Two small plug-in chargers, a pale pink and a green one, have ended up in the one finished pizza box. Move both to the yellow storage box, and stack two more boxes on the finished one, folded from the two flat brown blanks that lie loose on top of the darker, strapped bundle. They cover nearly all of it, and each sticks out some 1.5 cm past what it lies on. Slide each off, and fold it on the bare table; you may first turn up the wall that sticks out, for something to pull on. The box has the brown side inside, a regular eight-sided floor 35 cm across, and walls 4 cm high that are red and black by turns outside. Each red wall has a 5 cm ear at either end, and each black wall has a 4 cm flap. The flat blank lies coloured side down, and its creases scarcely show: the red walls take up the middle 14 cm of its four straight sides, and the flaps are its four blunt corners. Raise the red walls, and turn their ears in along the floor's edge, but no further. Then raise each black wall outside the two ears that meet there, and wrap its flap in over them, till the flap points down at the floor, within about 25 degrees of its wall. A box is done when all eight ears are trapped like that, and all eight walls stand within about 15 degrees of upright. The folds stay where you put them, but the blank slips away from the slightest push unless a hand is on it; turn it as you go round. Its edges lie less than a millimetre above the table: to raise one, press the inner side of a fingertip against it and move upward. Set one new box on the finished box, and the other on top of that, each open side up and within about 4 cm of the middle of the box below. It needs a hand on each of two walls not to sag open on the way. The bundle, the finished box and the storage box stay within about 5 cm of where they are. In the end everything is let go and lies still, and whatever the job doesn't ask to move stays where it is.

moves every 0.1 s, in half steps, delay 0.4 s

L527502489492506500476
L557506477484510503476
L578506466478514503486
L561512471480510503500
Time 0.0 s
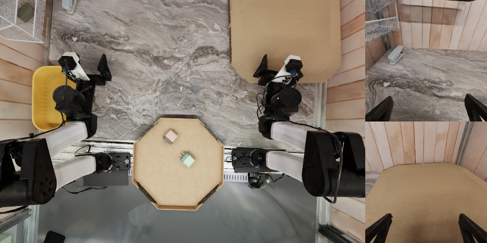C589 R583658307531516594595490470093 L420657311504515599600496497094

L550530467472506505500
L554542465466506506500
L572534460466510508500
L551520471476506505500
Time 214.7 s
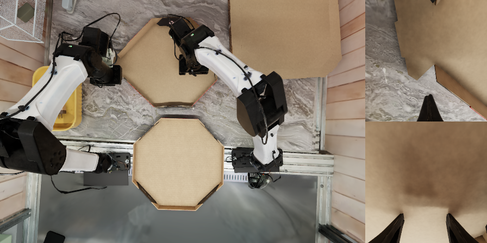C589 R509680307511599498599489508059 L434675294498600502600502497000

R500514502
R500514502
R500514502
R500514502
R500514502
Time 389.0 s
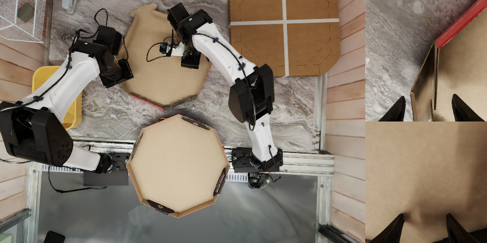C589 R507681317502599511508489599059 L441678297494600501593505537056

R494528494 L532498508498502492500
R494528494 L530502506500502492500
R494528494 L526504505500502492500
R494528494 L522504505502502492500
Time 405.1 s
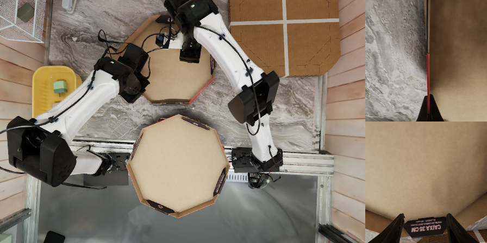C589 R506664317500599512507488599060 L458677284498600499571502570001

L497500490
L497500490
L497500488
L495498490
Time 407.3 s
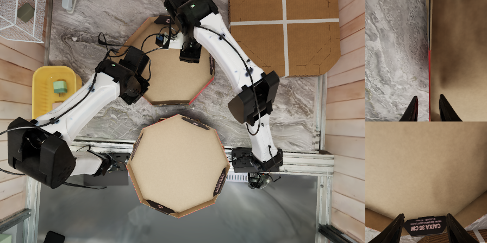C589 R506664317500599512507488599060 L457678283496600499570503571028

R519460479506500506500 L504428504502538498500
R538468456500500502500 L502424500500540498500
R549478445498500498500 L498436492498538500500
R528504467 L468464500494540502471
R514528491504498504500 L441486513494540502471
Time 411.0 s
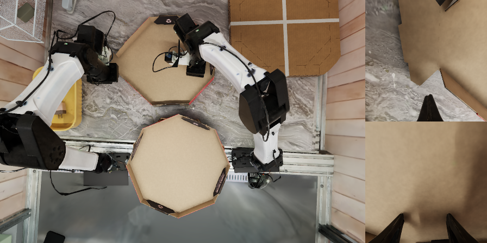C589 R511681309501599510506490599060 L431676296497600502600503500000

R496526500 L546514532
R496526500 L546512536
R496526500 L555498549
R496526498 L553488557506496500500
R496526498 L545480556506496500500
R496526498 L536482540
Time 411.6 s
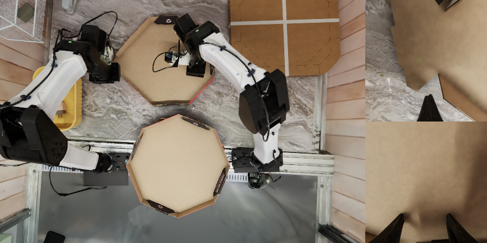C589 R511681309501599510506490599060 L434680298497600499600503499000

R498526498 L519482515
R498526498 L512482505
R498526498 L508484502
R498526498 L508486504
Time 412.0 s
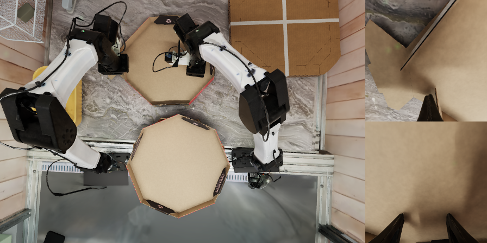C589 R511681309501599510506490599060 L440679306498600502600502500000

R496524498 L480484507
R498526498 L450480509
R496526498 L430476508
R496526498 L419482524
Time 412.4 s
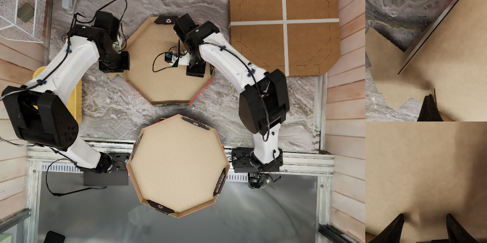C589 R511681309501599510506490599060 L440678307497600501600503501000

R496524498 L426490540
R498526498 L435496555504508500500
R496526498 L460502544504508500500
R496526498 L481500551500508500500
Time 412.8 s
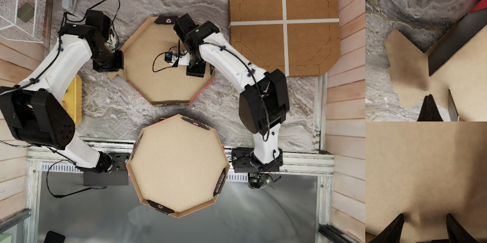C589 R511681309501599510506490599060 L431678307498600499600502504000

R498526498 L499492566500506502500
R496526498 L507486594504506502500
R498526498 L507490562
R498526498 L522494547
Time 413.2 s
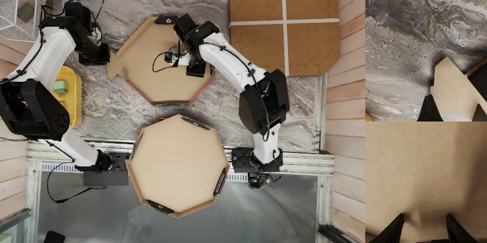C589 R511681309501599510506490599060 L421679314498600500600502504000

R496526498 L536494546494502500500
R498526498 L545494560
R498526498 L557488519
R496526498 L560478467492500502500
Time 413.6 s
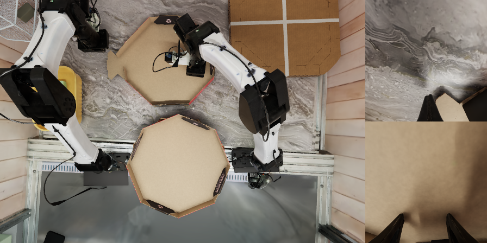C589 R511681309501599510506490599060 L421679327498600503600502502000

R498526498 L561464439492500502500
R498526498 L563446441
R498526498 L562438451508498500500
R498526498 L562450453510498499500
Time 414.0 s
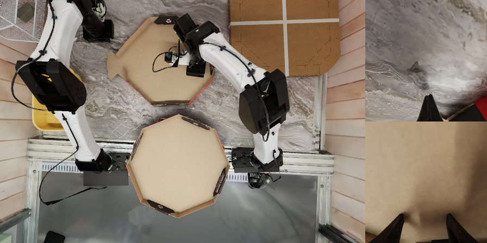C589 R511681309501599510506490599060 L428681334498600501600502501000

R498526498 L548472465510496499500
R498526498 L539484480512496499500
R498526498 L524488499512496499500
R496526498 L514482507512496499500
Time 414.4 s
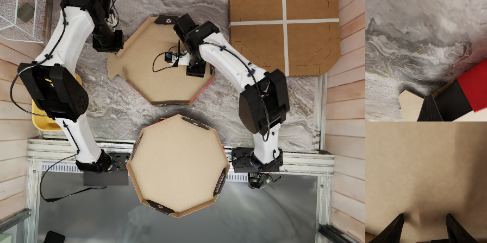C589 R511681309501599510506490599060 L436678322497600496600503499000

R498526498 L511474513514498499500
R498526498 L510470509512500499500
R496526498 L482462499510500495500
R496526498 L456450494512500493500
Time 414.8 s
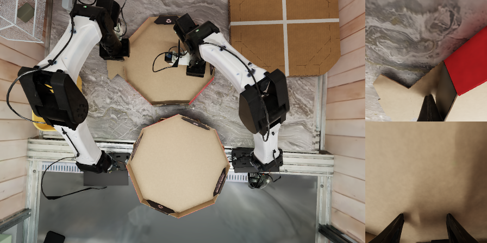C589 R511681309501599510506490599060 L439681318497600496600503501000

R498526498 L441444489512500491500
R498526498 L437450487512500491540
R496524498 L453462482512502491540
R496526498 L481472485510506493531
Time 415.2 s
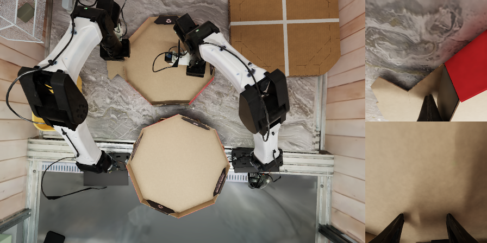C589 R511681309501599510506490599060 L438681317499600496600502500000

R496526498 L500488494510506495538
R496526498 L512496507512506497535
R496526498 L514502507512506497518
R496526498 L512492509510504497500
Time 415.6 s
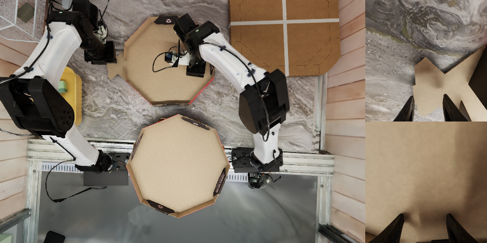C589 R511681309501599510506490599060 L427678312501600496600499504040

R496526498 L513490513512504499500
R496524498 L511490515510504499500
R496526498 L511496511510504499500
R498526498 L510498509508504500500
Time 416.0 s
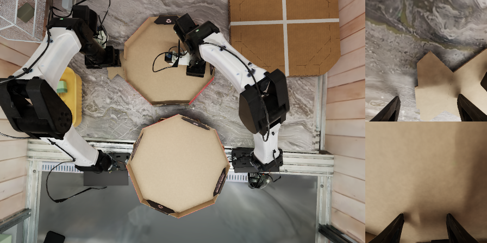C589 R511681309501599510506490599060 L427682311502600497600498503075

R496526498 L510504509508504500500
R496526498 L510508509508504500500
R498526498 L510508509506504500500
R496526498 L510508507506504500500
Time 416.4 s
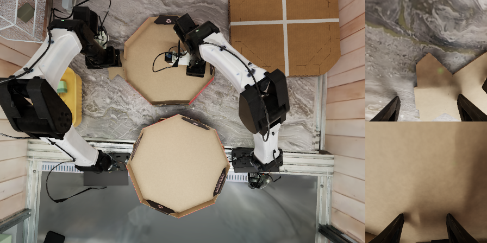C589 R511681309501599510506490599060 L427682312503600498600497503075

R498526498 L510508507
R498526498 L510508507
R496526498 L510508507
R496526498 L510508507
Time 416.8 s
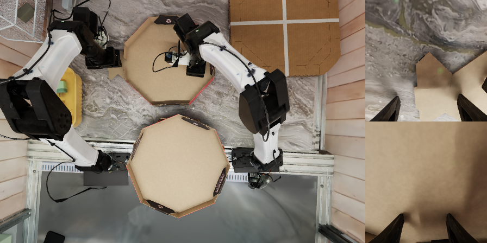C589 R511681309501599510506490599060 L427682312503600499600497503075

R498526498 L510508507
R496526498 L510508507
R496526498 L510508507
R498526498 L510508507
R496526498 L510508507
R498526498 L510508507
R498526498 L510508507
R494526498 L508496506
R490526499 L506486504504502500500
R492526498 L514486505
R492526500 L524488509
R494526500 L524498509
R492526500 L522508509
R492526502 L518510507504502502495
R494526502 L516510505504500502495
R494526502 L518510505502500502492
R494526500 L522510503502502502494
R492526500 L522510503502502502491
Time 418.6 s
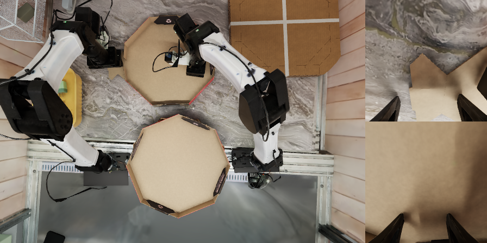C589 R511681309501600510506490599060 L428682312502600500600498502074

R492526500 L520510505502502502494
R494526500 L520510503502502502491
R494526500 L520510503502500504494
R494526500 L516510503502500504491
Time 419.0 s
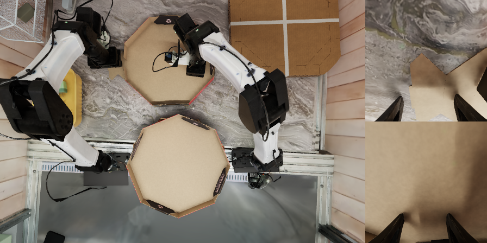C589 R511681309501600510506490599060 L429682312501600501600499502064

R494526500 L510510503500500506494
R494526500 L510510503501500510493
R494526500 L512508503501502516500
R494526500 L514504503499502526500
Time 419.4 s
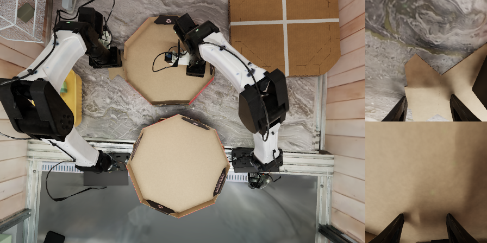C589 R511681309501600510506490599060 L430682312501600501600499502055

R494526500 L514502503500502536500
R492526500 L512500503498502542500
R494526500 L512500503498502546500
R494526500 L512506503499500520500
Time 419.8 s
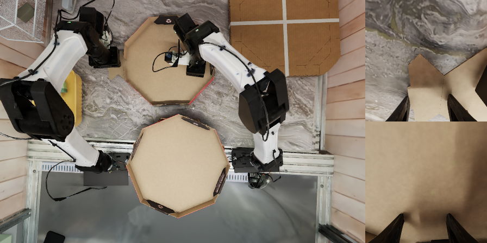C589 R511681309501600510506490599060 L429682312494600501600506503049

R494526500 L512512503502500496500
R492526500 L510518503502500470517
R492526500 L510520501502500454517
R494526500 L518520501501502450510
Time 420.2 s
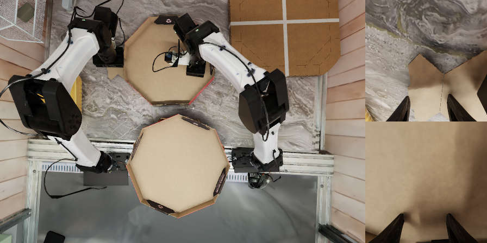C589 R511681309501600510506490599060 L430680312474597500597526501049

R494526500 L530518504502504454500
R494526500 L536510504502506470485
R494526500 L538506504503506482485
R494526500 L536492504503506486489
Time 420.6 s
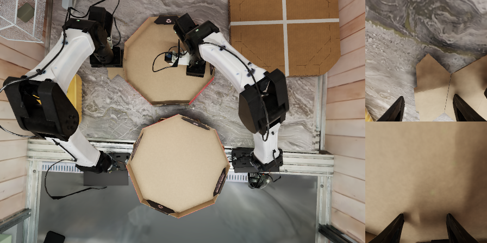C589 R511681309501600510506490599060 L428681312488599500599512504064

R492526500 L532478504503504488500
R492526500 L536464504503504480500
R494526500 L540448504504504470500
R494526500 L548440504504504464500
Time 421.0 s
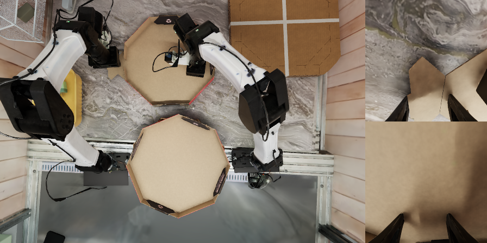C589 R511681309501600510506490599060 L429682312500600500600500504049

R494526500 L552436505506504460500
R494526500 L552444505506504470488
R494526500 L552454505507504482488
R492526500 L546470506506506500482
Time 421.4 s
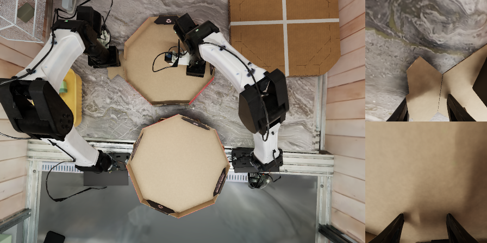C589 R511681309501600510506490599060 L430681312505600499600495504048

R492526500 L538484506505506516488
R492526500 L516494507505504524481
R494526500 L492504508506500530487
R494526500 L483502511505498522485
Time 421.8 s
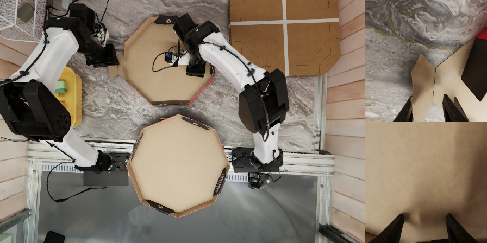C589 R511681309501600510506490599060 L432678312512599499599488503032

R494526500 L486502509505498516492
R492526500 L492502506503498510491
R492526500 L498502506502500506500
R492526500 L502502504
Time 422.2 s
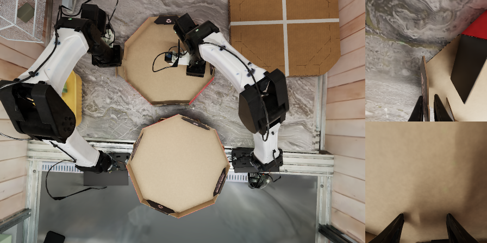C589 R511681309501600510506490599060 L434679312503600500600497501009

R494526500 L502502504
R492526500 L502502504
R494526500 L506486504501498520500
R494526500 L506470504500498536500
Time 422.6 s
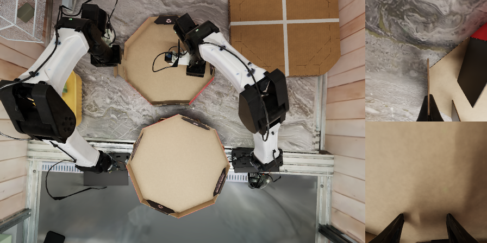C589 R511681309501600510506490599060 L433679312500600501600500501001

R494526500 L514456505500498548499
R492526500 L520446505501498552499
R492526498 L526454501501498550499
R494526500 L528466501500496546499
R494526500 L518480499502496530527
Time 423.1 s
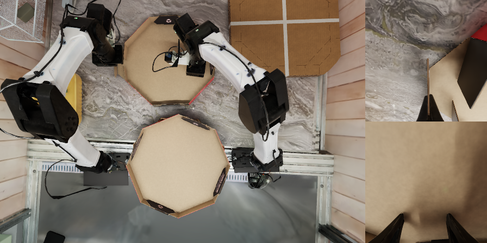C589 R511681309501599510507490599060 L434677313486599500599514500001

R494526500 L510488499501496516527
R492526498 L504490498500496506520
R494526498 L494486500500498506500
R494526500 L494484500
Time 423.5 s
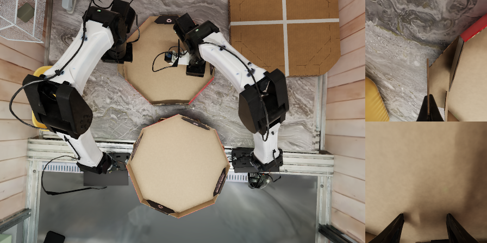C589 R511681309501599510507490599060 L439672313463593500593537500007

R494526500 L494486500
R494526498 L496490500501500490518
R494526498 L498496498501500472518
R494526498 L504508498502500456529
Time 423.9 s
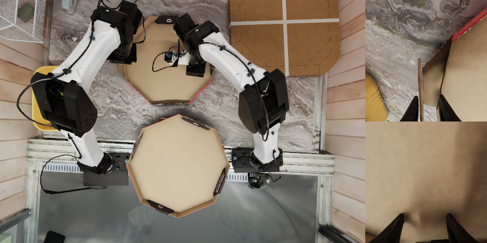C589 R511681309501599510507490599060 L440672313463593500593537501027

R494526498 L508510500505500444520
R494526498 L516526507509502441511
R494526498 L525542515513504443500
R494526498 L531536516512506457500
